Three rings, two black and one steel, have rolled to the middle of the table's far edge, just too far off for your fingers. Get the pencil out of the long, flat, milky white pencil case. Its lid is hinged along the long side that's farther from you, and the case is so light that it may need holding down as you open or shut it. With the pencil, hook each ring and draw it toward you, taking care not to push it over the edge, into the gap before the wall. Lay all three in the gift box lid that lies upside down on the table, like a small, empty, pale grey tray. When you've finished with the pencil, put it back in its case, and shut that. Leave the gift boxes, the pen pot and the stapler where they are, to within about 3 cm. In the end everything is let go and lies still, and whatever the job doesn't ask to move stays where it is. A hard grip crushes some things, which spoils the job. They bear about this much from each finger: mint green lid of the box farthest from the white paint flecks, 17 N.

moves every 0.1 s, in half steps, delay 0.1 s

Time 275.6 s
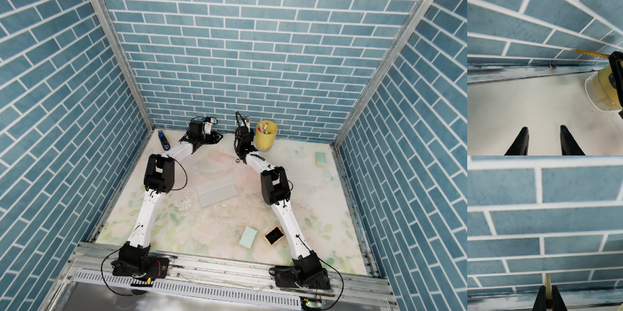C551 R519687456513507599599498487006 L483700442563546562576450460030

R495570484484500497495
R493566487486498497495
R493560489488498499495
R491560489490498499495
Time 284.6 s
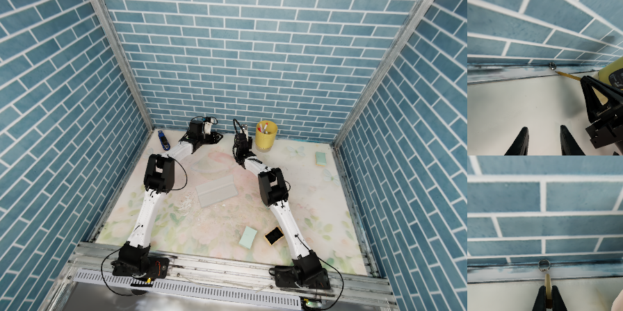C551 R518702455513516598599495488006 L483700442563546562576450460030

R496500496502500500495
R496500496
R496500496
R498500496
R498500496
R496500496
R498498496
R498498496
R498498496
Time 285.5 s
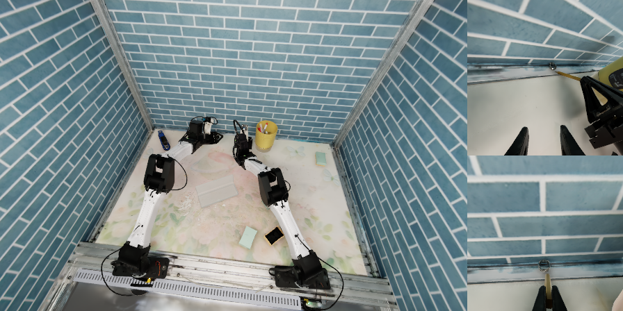C551 R518702454513515598599496488006 L483700442563546562576450460030

R498498496
R498498498
R498498498
R498498498
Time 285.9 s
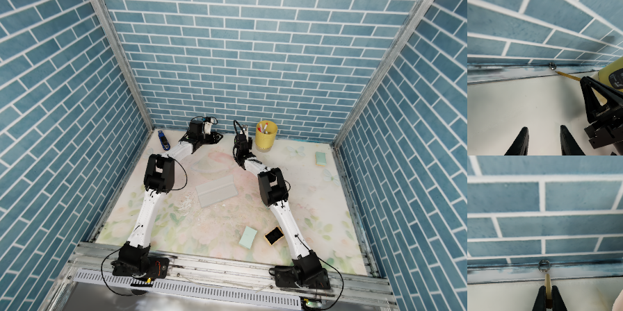C551 R518702454513514598599496487006 L483700442563546562576450460030

hold
R498498498
R496506498
R494512498498500500495
R492514501
R492516503
R494514504
R498516506
R500512506
R503508508
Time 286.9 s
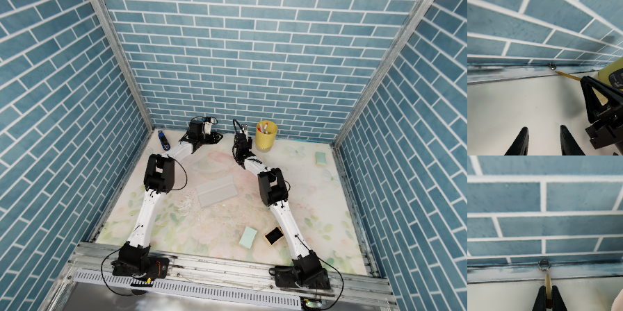C551 R518702454513515598599495487006 L483700442563546562576450460030

R503506508
R505502508
R505502508
R505502508
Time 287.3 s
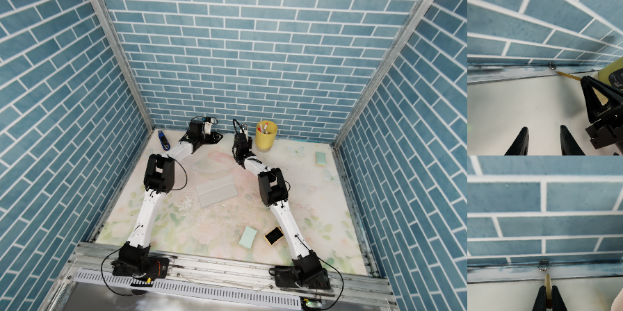C551 R518702454513516598599495487006 L483700442563546562576450460030

R505502508
R505502508
R503502508
R503502508
R502504506
R502504504
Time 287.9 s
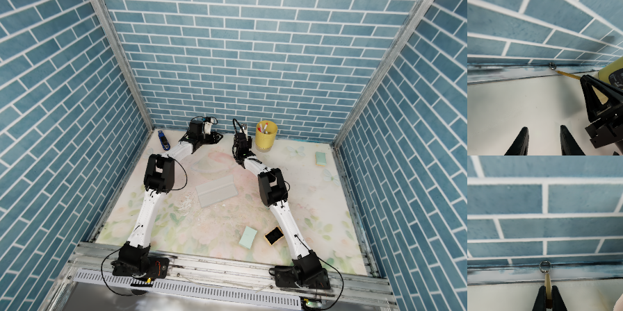C551 R518701455513516598599495488006 L483700442563546562576450460030

hold
hold
hold
hold
